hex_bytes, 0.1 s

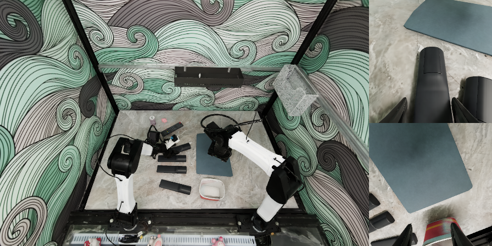R 189 754 402, 6 99 13, 88 1 -47, 50. L -39 882 523, 77 56 31, 37 0 -93, 55. Camera 901, 1 77 64, 100 -2 0

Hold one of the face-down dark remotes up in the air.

8008008008008008007B48047FC8028008008006C4
